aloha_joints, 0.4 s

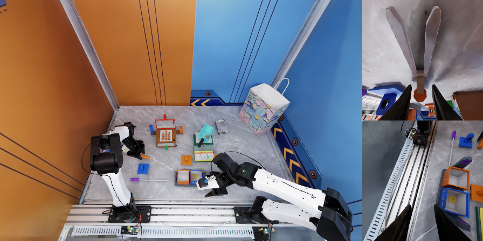R joints 51 63 38 -38 -31 -46, 86 -59 118, -16 62 -77, 97 24 0, 43. L joints 8 112 70 -55 16 -66, 314 304 22, -7 -28 -96, 97 -25 0, 38. Camera -124 54 879, 64 1 -76, 1 -100 0
[0.139, 1.948, 1.217, -0.963, 0.275, -1.150, 0.42, 0.892, 1.103, 0.663, -0.672, -0.549, -0.796, 0.47]

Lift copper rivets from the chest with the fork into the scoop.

[0.153, 1.932, 1.243, -1.002, 0.276, -1.137, 0.41, 0.898, 1.134, 0.700, -0.666, -0.543, -0.770, 0.48]
